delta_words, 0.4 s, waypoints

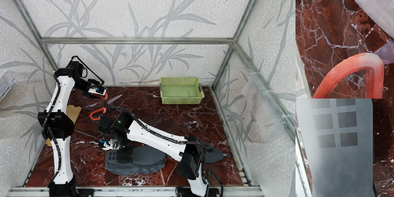R -91 705 276, -2 100 1, 7 -1 100, 85. L -281 692 625, 55 80 24, -31 46 -83, 57. Camera 888, 0 76 64, 100 0 0

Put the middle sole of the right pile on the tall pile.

R right 66 up 5 away 20 cw 16 tipright 2 open 1 L left 34 down 71 near 19 tipnear 15 ccw 5 tipleft 10 close 41
